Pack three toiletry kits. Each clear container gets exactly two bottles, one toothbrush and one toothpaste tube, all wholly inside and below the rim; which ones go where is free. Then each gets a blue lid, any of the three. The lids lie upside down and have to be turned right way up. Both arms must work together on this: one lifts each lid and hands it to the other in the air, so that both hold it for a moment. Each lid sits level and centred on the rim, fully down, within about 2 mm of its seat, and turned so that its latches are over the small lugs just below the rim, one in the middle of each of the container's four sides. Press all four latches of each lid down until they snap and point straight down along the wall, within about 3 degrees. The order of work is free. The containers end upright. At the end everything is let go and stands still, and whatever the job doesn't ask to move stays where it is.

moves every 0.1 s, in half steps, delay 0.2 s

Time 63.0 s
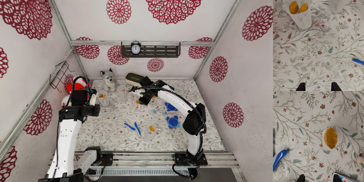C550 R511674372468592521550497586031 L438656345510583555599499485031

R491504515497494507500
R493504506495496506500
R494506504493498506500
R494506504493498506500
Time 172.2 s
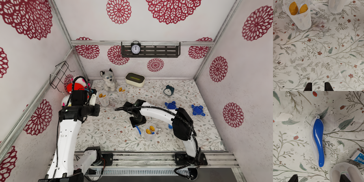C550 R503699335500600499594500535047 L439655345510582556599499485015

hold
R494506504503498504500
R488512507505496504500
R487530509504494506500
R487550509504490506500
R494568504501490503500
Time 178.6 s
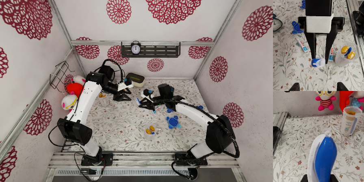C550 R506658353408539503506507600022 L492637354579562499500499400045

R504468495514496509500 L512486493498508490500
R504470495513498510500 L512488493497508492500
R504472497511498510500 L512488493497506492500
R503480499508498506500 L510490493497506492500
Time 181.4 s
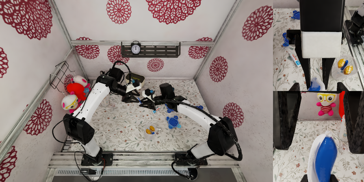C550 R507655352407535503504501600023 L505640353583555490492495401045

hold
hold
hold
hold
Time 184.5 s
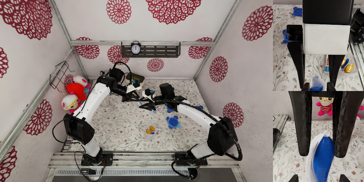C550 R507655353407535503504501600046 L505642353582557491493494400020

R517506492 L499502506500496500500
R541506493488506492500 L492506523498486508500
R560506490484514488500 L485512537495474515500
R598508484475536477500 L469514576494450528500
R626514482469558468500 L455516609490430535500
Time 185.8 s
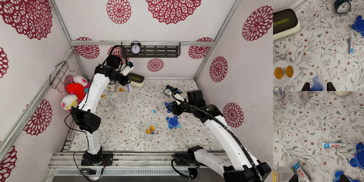C550 R555655350450568553579511560046 L488640390549577541568495427020

R604498476482564478500 L440564604497452507500
R569498484489542486500 L454562584497464507500
R536506490492522494500 L467552562497476505500
R516508494495512497500 L474542550500484504500
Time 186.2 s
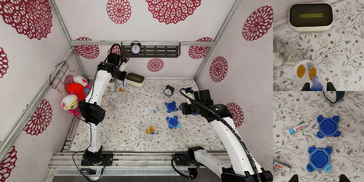C550 R578655347490581558599502515046 L477649409528580552590497456020

R504504497497506501500 L480532537500490504500
L484526534501492503500
L488522530503492504500
L489524524501494503500
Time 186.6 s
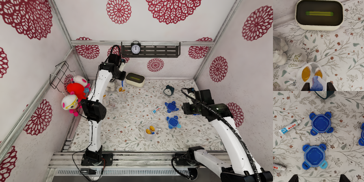C550 R581655347494582557600501509046 L474653414525582552592497461020

L490524522501494503500
L490524522501494503500
L490524522500494504500
L490526522500494504500
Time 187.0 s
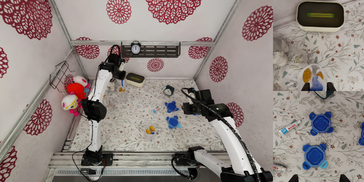C550 R581656347495582556600501508046 L474652414525581553592497462020

L491524518
L493520514
L497512507
L498504504
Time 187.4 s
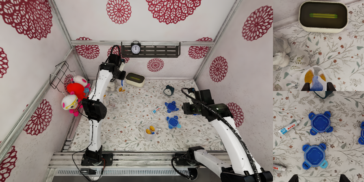C550 R581656346495583556600501507046 L473654416522581554593498464020

hold
hold
hold
hold
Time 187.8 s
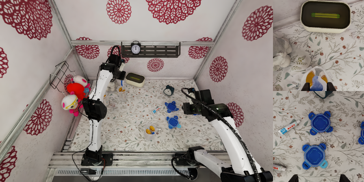C550 R581656346495583556600501507046 L473656417521581554593499464020

hold
L506492507505502498500
L508486515512502497500
L510484516518500495500
L510482511520500496500
L508468502520500494500
L507444499525500494500
L507442499525500494500
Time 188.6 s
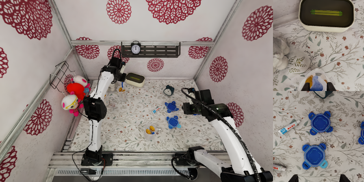C550 R581656346495583556600501507046 L473663419521582553594499465020

L507454499520502494500
L506474501518502495500
L505486503515502496500
L505490503518502495500
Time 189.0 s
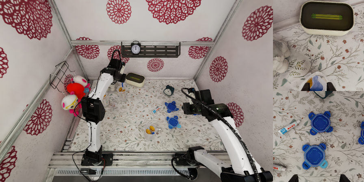C550 R581656346495583556600501507046 L473662419522579557594499465020

L504486506520502494500
L503488504523502493500
L502486505523500493500
L500492504523500493500
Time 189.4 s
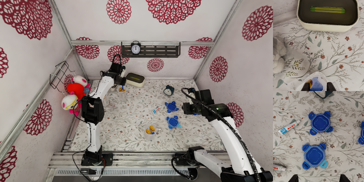C550 R581656346495583556600501507046 L473672419522579557594499465020

L500496504523500493500
L498500504521500492500
L498502504521500492500
L499496502519502493500
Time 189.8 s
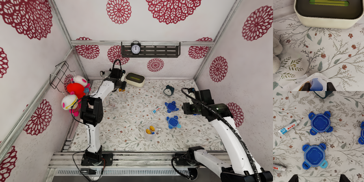C550 R581656346495583556600501507046 L473681418523578559594499465020

L498494499516502494500
L501482498514502493500
L499490488506502496500
L499492488
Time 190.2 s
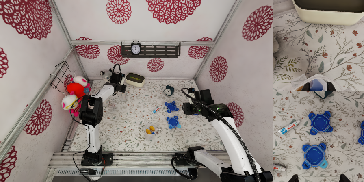C550 R581656346495583556600501507046 L472688417523575561594499465020

L498492490
L498492490
L498492490
L498492490
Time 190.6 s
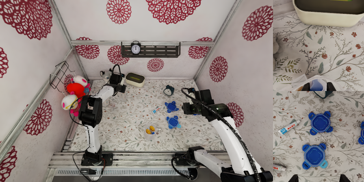C550 R581656346495583556600501507046 L472688417524574563594499465020

L498492490
L498492490
L500492491
L501492494
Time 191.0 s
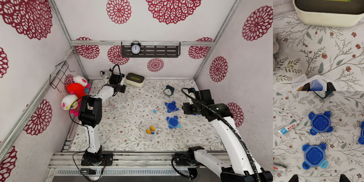C550 R581656346495583556600501507046 L472688417525573564594498465020

L501494494
L502494496
L502494496
L503494499
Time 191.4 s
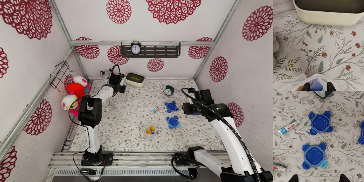C550 R581656346495583556600501507046 L472687416525573563594498465020

L502494501
L501496503
L501496503
L501496503
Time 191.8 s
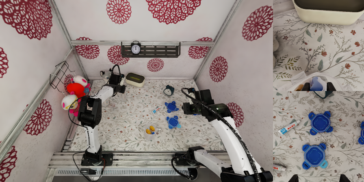C550 R581656346495583556600501507046 L472687415525574563594498465020

L501496503
L501496503
L501496503
L501496503
L501496503
L501496503
L501496503
L501496503
R500500500498500499496 L501496503502500501514
L501496503502500501509
L500498500500500500505
R503498499500504500500 L500506500
R498502508497514507500 L499502497497500501500
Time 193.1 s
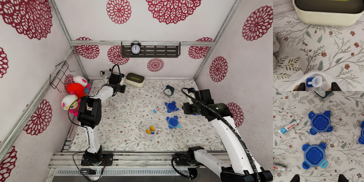C550 R581656347495583556600501507043 L472686416525573563594498465031

R493506519494526513500 L499500493495500502500
R480518543484546519500 L498484490493500501500
R468530563477562525500 L498470490492500503500
R450550583475580526500 L492452483493498501500
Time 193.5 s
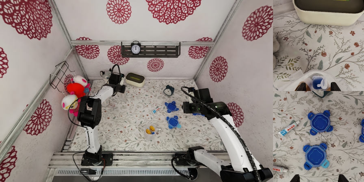C550 R580656348496584554600504500043 L472686415525574563594498465030

R439572593472592522500 L485438475495498502500
R425590589475596515500 L467432452492496503500
R422596587482596509500 L451428435492494503500
R419608568488592501500 L430430405489492504500
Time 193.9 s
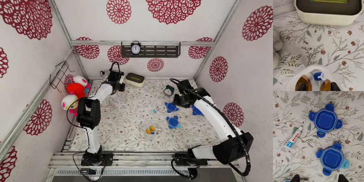C550 R570666362503592539594511467043 L471679413524576561594498465030

R418618557491588496500 L418436382485490504500
R427614538495574491500 L414456354480490504500
R437608526497560488500 L417472342476490504500
R462580511500542487500 L425490330474490503500
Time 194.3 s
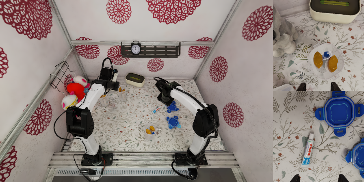C550 R554685375515595526574506433043 L460663400520575563595499470030

R478554505501528489500 L434496325474490503500
R496528498500514491500 L443508321475490502500
R505512498500506491500 L450516320475490502500
R508508497498502490500 L459526337478490501500
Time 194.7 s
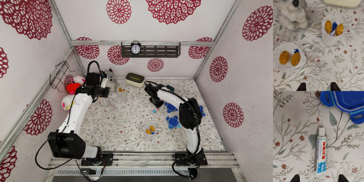C550 R544698378522595521561503421043 L447654375515578561597499477030

R509508495498502490500 L470532358480492500500
R510510493495502491500 L482534401483494499500
R511512490495502491500 L490532438487496499500
R513512491495502491500 L497528470487498499500
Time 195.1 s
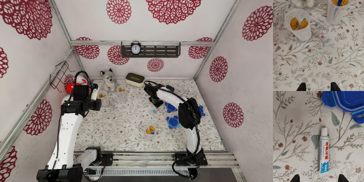C550 R544697379522595522560504420043 L440652353510579560599500483030

R511512490495500491500 L500528487487500499500
R509508491496500494500 L500526496489500499500
R508506493 L499524497490500498500
R505504494 L501524498490500498500
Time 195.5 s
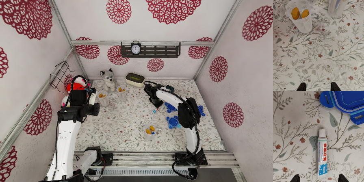C550 R545698379525595521559502419043 L439653345509580559599500485030

R504504495 L501522498492500498500
R504504495 L503520499492500498500
R502502496 L503514499494500499500
L502506501
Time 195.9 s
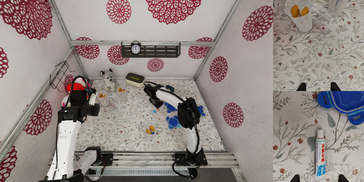C550 R545699378526594520559501419043 L438654345509581558599499485030

hold
hold
hold
hold
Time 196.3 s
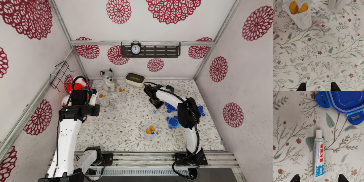C550 R545699378526594520559500419043 L438656345509583555599499485030

R499504506
R499512513505500503500
R500528518505500503500
R502544523506500505500
R503554526505498504500
R504564524
R508564521
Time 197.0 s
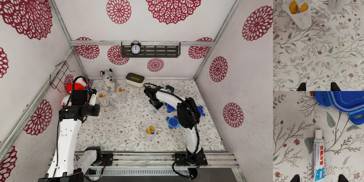C550 R545703378526594520559501419043 L438656345510583555599499485030

R509558519502500501500
R505546518
R503538517
R506530511500500500500
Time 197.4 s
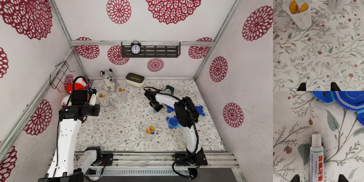C550 R547712378526594519559500419043 L438656345510583555599498485030

R507522510
R506514511
R506508511
R506506511
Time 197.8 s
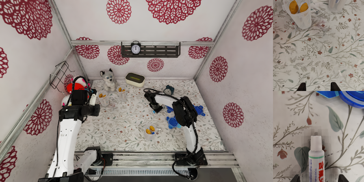C550 R547716378527595519559500419043 L438656345510583555599498485030

R507506510
R507506510
R507506510
R506506507
R502506505
R499504502
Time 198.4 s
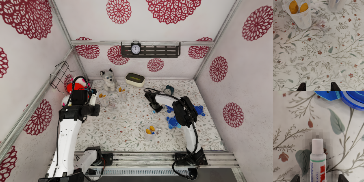C550 R548717379526594519559500419043 L438656345510583555599498485030

hold
hold
R500498500500500500495
R500498500500500500495
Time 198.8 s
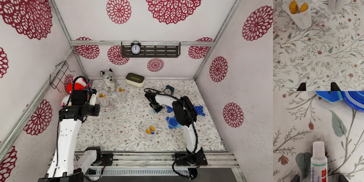C550 R548717379526594519559500419043 L438656345510583555599498485030

R500498500500500500492
R500498500500500500492
R500498500500500500492
R500498500500500500492
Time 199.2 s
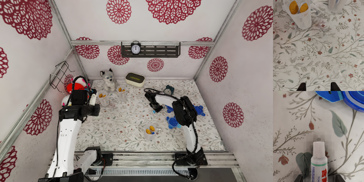C550 R548717379526594520559500419036 L438656345510583555599498485030

R500498500500500500492
R500500500500500500492
R500498500500500500492
R500498500500500500492
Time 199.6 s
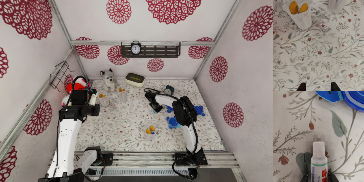C550 R548717379526594520559500419022 L438656345510583555599498485030

R500500500500500500492
R500500500500500500493
R500498500500500500495
R500500500500500500495
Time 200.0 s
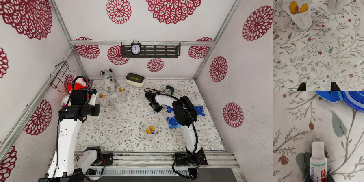C550 R548717379526594520559500419015 L438656345510583555599498485030

R500498500500500500506
hold
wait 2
R503492499 L503490517511490490516
R504486497498500499500 L509480533523478480516
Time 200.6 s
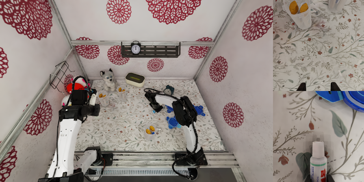C550 R548717379526594520559500419015 L438656345510583555599498485030

R496468505504500500500 L522466552541464460508
R487450514513500501500 L535458563553454443500
R465420537535498510500 L550448568561448418500
R445394551556498517500 L561436573565448400500
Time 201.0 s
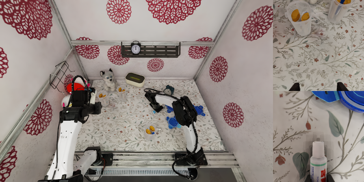C550 R548717379527594518559499419015 L440653348511576564599489495045

R418360561579498528500 L568430572561454385500
R396342562595498538500 L574424568554462375500
R382330553600500547500 L578416565544470368500
R378320549601504554500 L581412562537480365500
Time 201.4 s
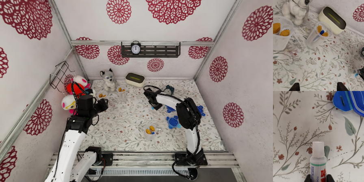C550 R542705383521590539561519423015 L451650355523550583584447508045

R378312542597506561500 L584416557525488371500
R380304534593508566500 L584426553518496376500
R382300524588508572500 L575450542508502398500
R385298514583508577500 L563466532504504416500
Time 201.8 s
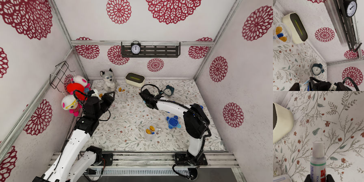C550 R525684387504568574555560442015 L464642363537520591538408505045

R391302502575508580500 L540476519502502444500
R396306491568506581500 L526482510504502464500
R410324484557504576500 L511490505504500482500
R420342482549502569500 L504500502503500493500
